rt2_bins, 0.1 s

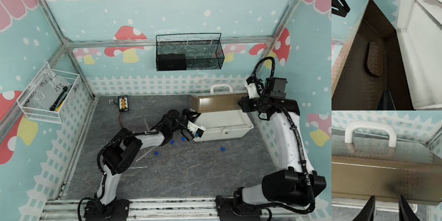R 391 -343 310, 70 10 -70, 15 -99 1, 29. L 404 -148 210, 51 -86 -6, -4 4 -100, 0. Camera -108 29 884, 62 0 -78, -1 -100 -1

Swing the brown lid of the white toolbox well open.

0 128 127 128 128 128 127 173 135 128 133 128 128 128 255
